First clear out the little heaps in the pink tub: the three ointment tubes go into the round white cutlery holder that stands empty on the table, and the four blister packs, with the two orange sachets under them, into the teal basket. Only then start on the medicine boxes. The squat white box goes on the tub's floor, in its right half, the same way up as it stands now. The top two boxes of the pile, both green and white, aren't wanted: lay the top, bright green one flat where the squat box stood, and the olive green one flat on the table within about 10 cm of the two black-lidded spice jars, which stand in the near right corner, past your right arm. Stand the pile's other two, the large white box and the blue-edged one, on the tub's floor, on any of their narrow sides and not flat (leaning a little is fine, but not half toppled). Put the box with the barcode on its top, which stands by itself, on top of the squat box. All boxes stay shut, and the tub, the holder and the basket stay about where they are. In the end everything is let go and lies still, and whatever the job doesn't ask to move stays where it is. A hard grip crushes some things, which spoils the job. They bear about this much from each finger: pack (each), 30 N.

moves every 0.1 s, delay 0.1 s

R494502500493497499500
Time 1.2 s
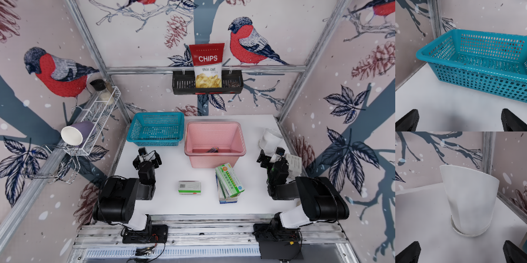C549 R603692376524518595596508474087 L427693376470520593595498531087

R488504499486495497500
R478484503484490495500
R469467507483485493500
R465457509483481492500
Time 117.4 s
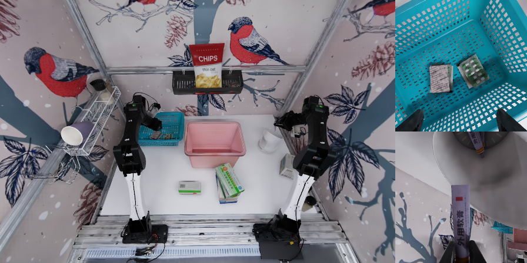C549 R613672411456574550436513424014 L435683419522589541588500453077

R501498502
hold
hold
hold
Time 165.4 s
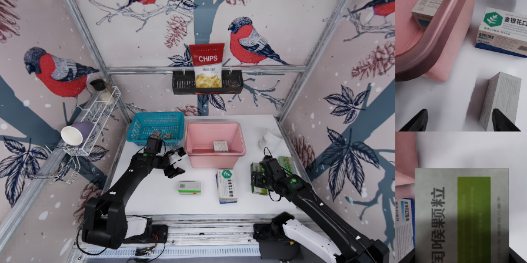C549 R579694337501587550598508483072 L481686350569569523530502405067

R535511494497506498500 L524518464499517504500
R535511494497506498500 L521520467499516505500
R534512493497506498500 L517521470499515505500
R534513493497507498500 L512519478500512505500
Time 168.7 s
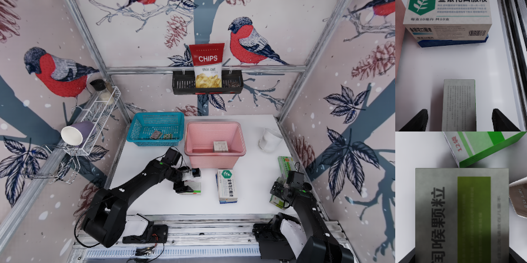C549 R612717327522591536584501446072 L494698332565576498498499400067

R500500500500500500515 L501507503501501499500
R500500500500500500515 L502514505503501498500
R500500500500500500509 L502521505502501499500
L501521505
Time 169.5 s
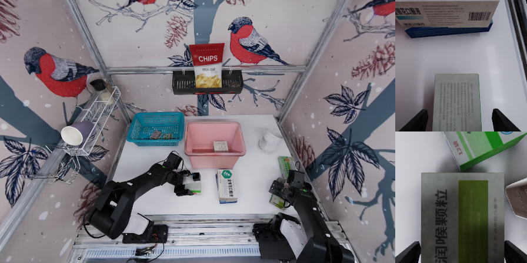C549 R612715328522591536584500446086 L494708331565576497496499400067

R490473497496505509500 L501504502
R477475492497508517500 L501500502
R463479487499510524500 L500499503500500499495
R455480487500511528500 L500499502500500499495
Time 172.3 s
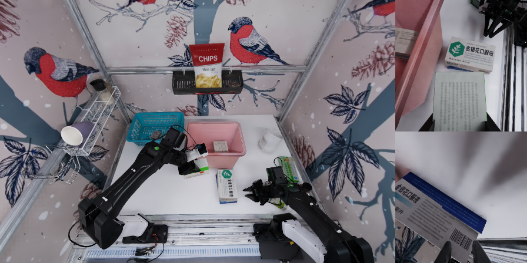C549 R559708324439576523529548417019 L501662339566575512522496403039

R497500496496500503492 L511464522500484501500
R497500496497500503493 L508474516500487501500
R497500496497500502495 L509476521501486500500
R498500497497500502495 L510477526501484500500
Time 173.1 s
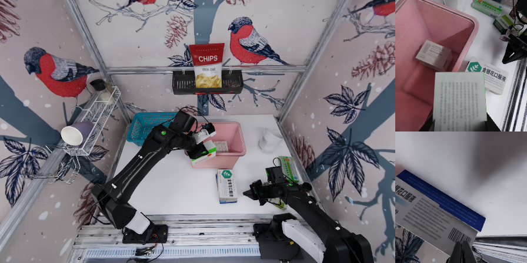C549 R558708323437575520528546416000 L509648352561575526543496410039

L516486544504480499500
L516489545504479499500
L516489546505478499500
L516491545505478499500
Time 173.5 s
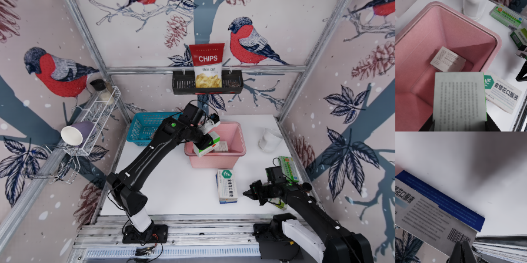C549 R558709323437575519528545415000 L514647364555576535557497418039

L516492544504477499500
L515495543504476499500
L515498542504475500500
L515504539503474500500
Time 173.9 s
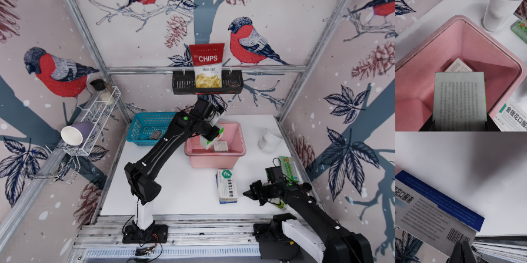C549 R558709323437575519528545415000 L521648377547576545571498429039

L516508537503473499500
L516514532504472498500
L515517527504471497500
L515520522505471497500
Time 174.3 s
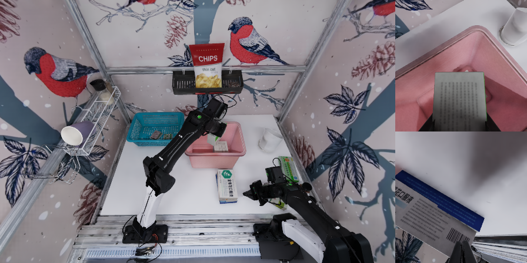C549 R558709323437575519528545415000 L527655387536577552584499445039

L517517522507472495500
L515519520508472495500
L514521518508472495500
L512523515508474495500
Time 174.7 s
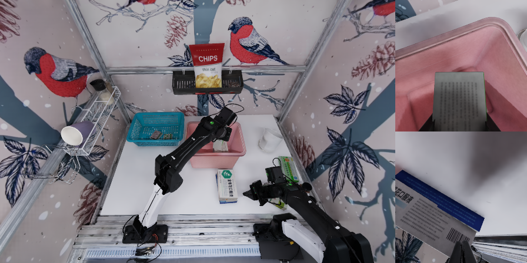C549 R558709323437575519528545415000 L533667389523579557593499464039

L510525513507478496500
L507519511507482497500
L505514511507486497500
L504510511508489497500
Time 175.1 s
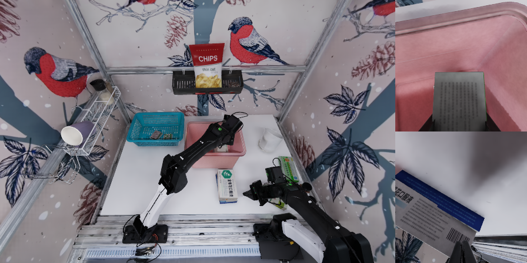C549 R558709323437575519528545415000 L536677390515579560598498479039

L503508510507492498500
L503505509507493498500
L503499508508494498500
L502501507507495499500
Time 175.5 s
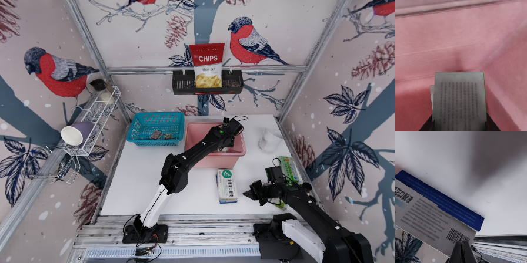C549 R558709323437575519528545415000 L536683391512579560598498482039

L501499506507495499500
L500495505507495499500
L500494505507495499500
L499496503506496500500
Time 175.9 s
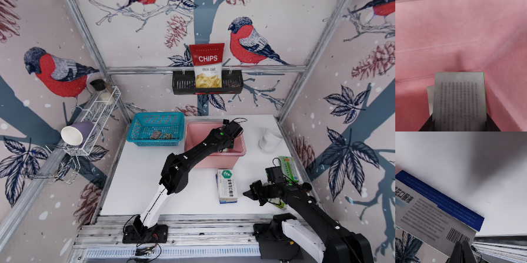C549 R558709323437575519528545415000 L536686392511578561599499483039

L498495501505496500500
L498495500504497500500
L498495500503497500500
L498495500503497500500
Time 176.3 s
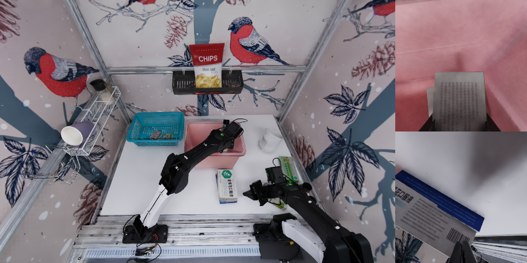C549 R558709323437575519528545415000 L536686392511577563599499484039

L498495501503497499500
L498495501503497499500
L498495501503497499500
L498495501502497500500
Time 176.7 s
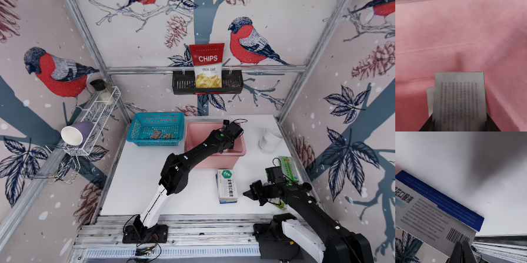C549 R558709323437575519528545415000 L537687392511577563599499484039

L498495501502498500500
L498495501
L499495501
L499495501
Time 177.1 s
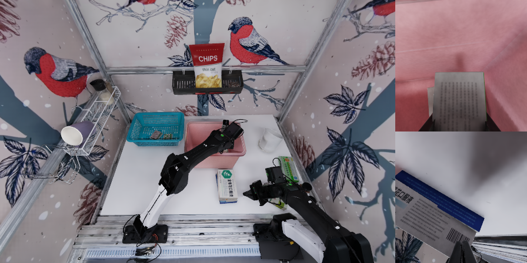C549 R558709323437575519528545415000 L536686392510576564599499486039

L499496501
L500496500
L500496500
L500496500
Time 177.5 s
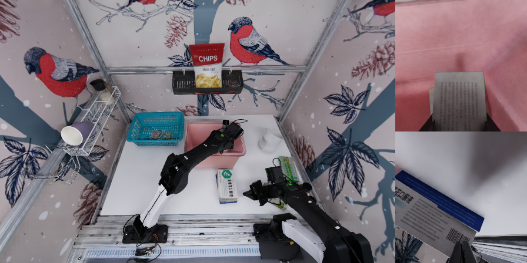C549 R558709323437575519528545415000 L536686392509576565599500487039

L501496500
L501496500
L501496500
L501497500
L500497500
L500497500
L500497500
L500497500
L501497500
L500497500500500499527
R501499500 L501498500500500499527
L500499500500500500516
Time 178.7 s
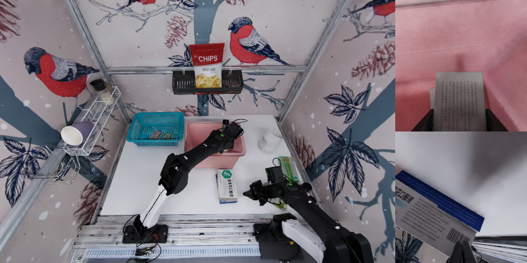C549 R558709323437575519528545415000 L536685392509575565599499487058

L501502500
L498498498498500502500
L496492496497500503500
L498482498498500502500
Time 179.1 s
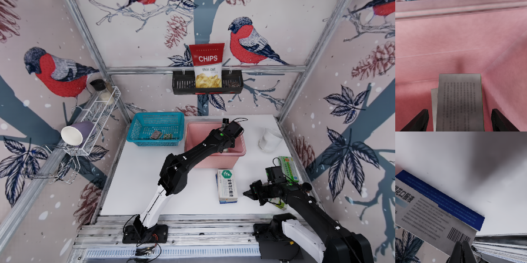C549 R558708323437575519528545415000 L536682392510574566599498487066

L500481499499501502500
L504486490499505503500
L507497480498509506500
L506510478496509508500
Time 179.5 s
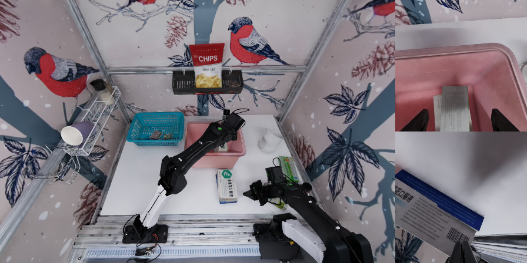C549 R558708323437575519529545415000 L537667392516570570599493485066

L505501471496510507500
L504490467496510506500
L503487462495509506495
L504487458494509507495
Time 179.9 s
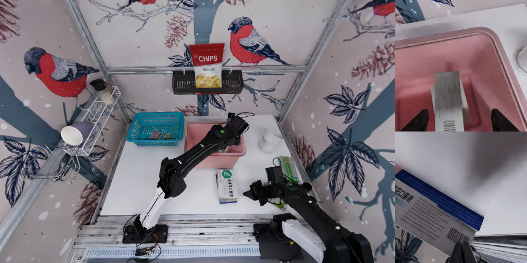C549 R558708323437575519529545416000 L540665384518571568597498477065

L507488458494509505492
L506488459495509504492
L502494459495509503492
L500496458495509502492
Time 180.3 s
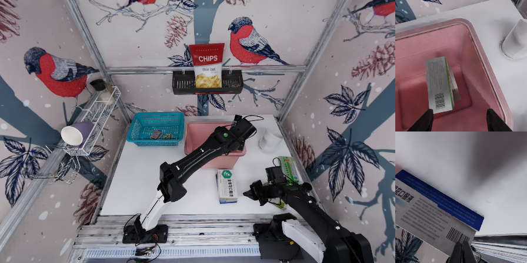C549 R558708323437575519529545416000 L543658372522573565595499468054

L497502459497510500492
L499507461498510497492
L498517464499511496492
L500519468501512494492
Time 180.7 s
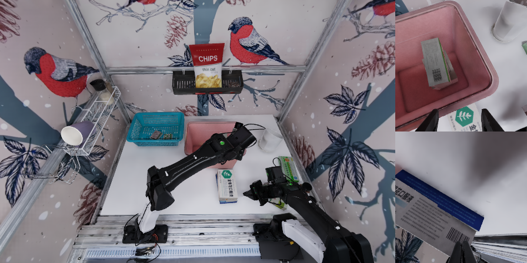C549 R558708323437575519529545416000 L540657358527575561592500460042

L499524471501513494492
L499525473501514494492
L499526475501514494492
L499528475501515494492
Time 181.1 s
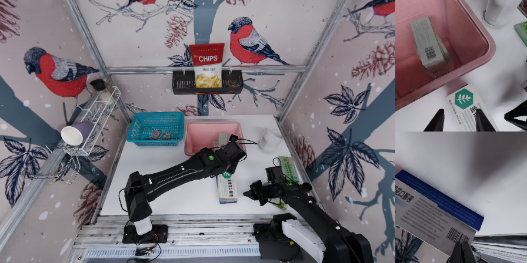C549 R558708323437575519529545416000 L535664347535574558587498450030

L499530475500516494492
L498532476500517494492
L498532477500518495492
L498533478500518495492
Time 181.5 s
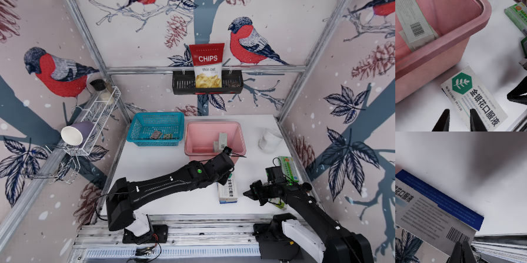C549 R558708323437575519529545416000 L529674339545573552579495439018

L498533480500519495493
L497534481500519495494
L496535482499520496495
L495535484499520496495
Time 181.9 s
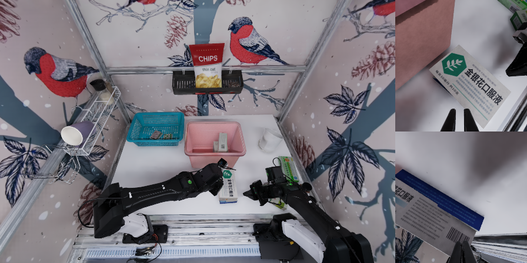C549 R558708323437575519529545416000 L525685332554572544568493427006

L495535486499519496500
L496533486499518497500
L499524489499515497500
L501519491499512497500
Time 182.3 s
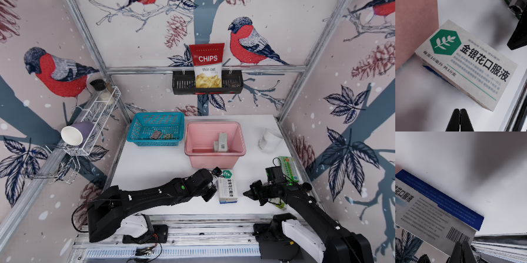C549 R558708323437575519529545416000 L520697328560572534557492418000

L501516493499510498500
L499518493499509499500
L499515495498507499500
L499515495498506500500
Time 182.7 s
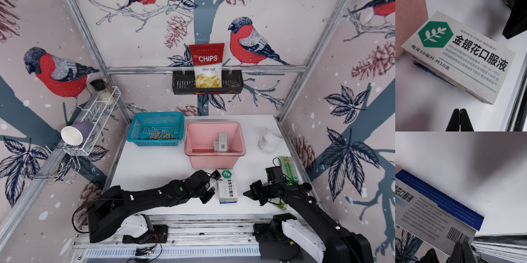C549 R558708323437575519529545416000 L520700326563571530550492414000

L499515495498505500500
L498517495497505501500
L497518495497504501500
L497518496496504501500
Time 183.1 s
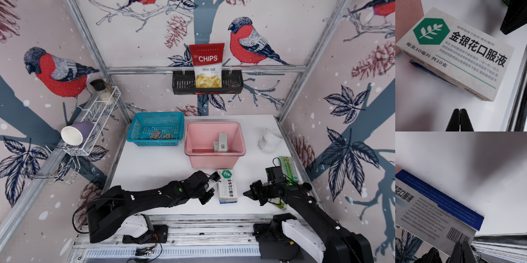C549 R558708323437575519529545416000 L519701325565571528548492412000

L496520495496504502500
L496519495496504502500
L497518495496503503500
L498517495496503502500
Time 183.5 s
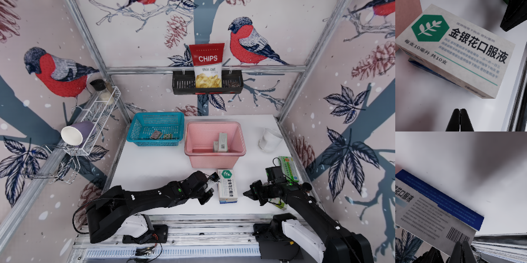C549 R558708323437575519529545416000 L519703325565571527546491412000

L498516496496502502500
L498516496496502502500
L498516496496502503500
L498514496497502502500
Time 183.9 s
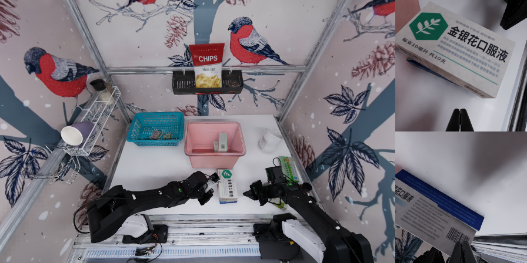C549 R558708323437575519529545416000 L519704325565571526546491412000

L499507498
L499502499
hold
hold
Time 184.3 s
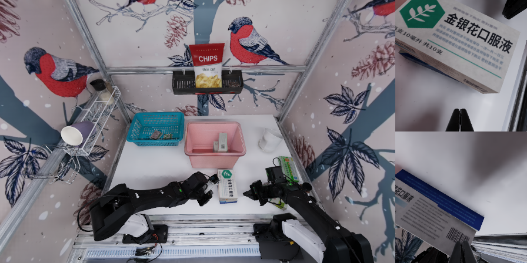C549 R558708323437575519529545416000 L518707324564573524545489411000

hold
hold
R497503503501502501500 L504503502
R493506507503504501500 L507505505501501499500
R490509507502504501500 L511508505
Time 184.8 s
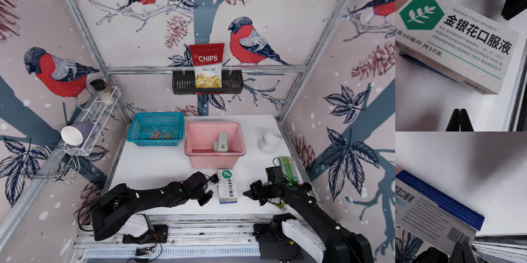C549 R558708323436575520528546415000 L518707324565573523544489411000

R488513504501503500500 L513508504501500499500
R486511504501503499500 L517503502
R485510503500503499500 L520499501
R485506503501502500500 L525490502502500496500
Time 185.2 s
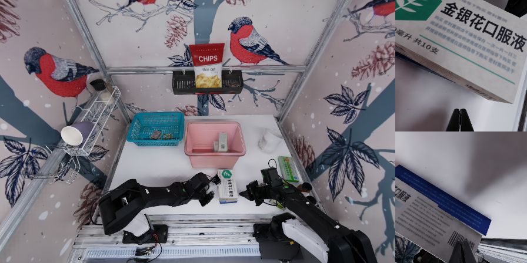C549 R553710323435573520527547416000 L520712325563574522544490411000

R487503504502501501500 L528483504503500493500
R487498504503499503500 L531474505503501489500
R485493503503497506500 L533469503504502487500
R486492503504497506500 L532468502504502486500
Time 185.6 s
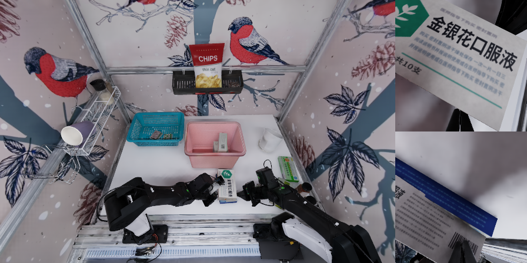C549 R550711323435573519527546416000 L524712324565573522542490410000

R485491503504496507500 L533466502504503486500
R485491503505496507500 L533466502504503486500
R486491503505496507500 L533466502504503486500
R487485501503495506500 L530461501503503487500
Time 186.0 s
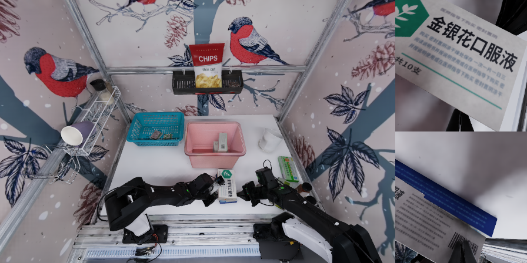C549 R550711323435574519526546415000 L525712324565573522542490410000

R488479499502495505500 L527456501502503489500
R489470501502495505500 L527447502502503489500
R488462502502495506500 L526439503503503488500
R488458504503495506500 L526433504503503487500
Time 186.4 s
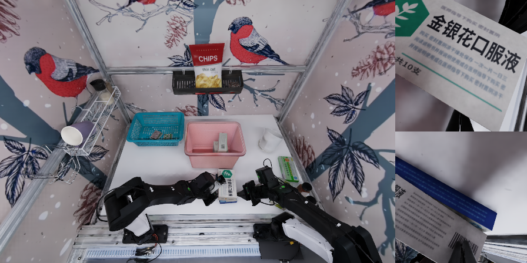C549 R550708323436575518527544414000 L525710325562575521543489410000

R488458505503495507500 L526429506504504486500
R489459504503495507500 L526428507504504485500
R489461503503494506500 L526427506505504484500
R489464501502494506500 L526429505505505484500
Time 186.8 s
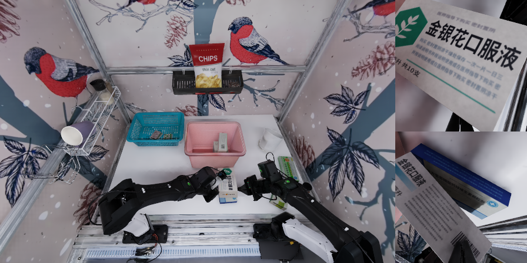C549 R549697326436574520525545415000 L524702326561577521544489411000

R489466500502493506500 L526430504506505484500
R490470499501494506500 L526431504506505484500
R489471498501494506500 L526432504506506483500
R489472498501493506500 L525432504506506483500
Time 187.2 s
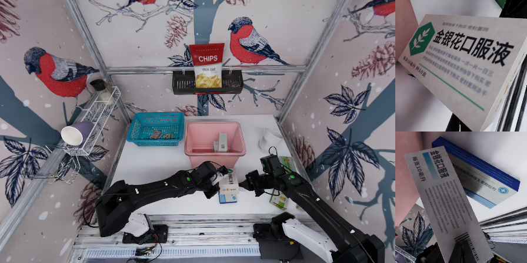C549 R550689328436574521525547415000 L525694327560577520545489411000

R489472499501493506500 L525432504506505483500
R488471501502493507500 L527431505507505482500
R487470502503493507500 L527429505508505482500
R486476500502493507500 L527435504508506481500
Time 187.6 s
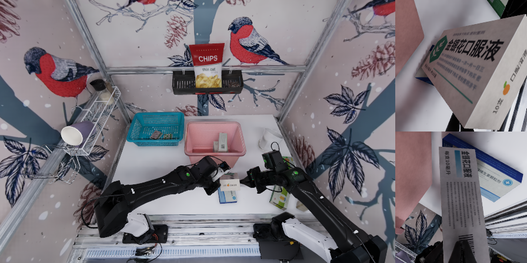C549 R550683329436574521525546415000 L525688329560577520545489411000

R486482499502493507500 L527441502508506481500
R487488497502493507500 L526447501507506481500
R487489497502493508500 L527449500507506482500
R486489497502493508500 L526449500507505482500
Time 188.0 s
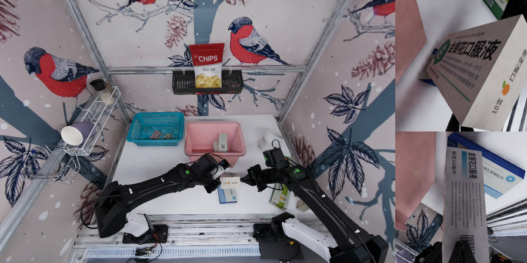C549 R550680329436574521526546415000 L525685330560577520545489411000

R486489498502493508500 L526449501507505482500
R486489498503493507500 L526449501507505482500
R486489498503493507500 L526449501507505482500
R486489498503493507500 L527449501507505482500
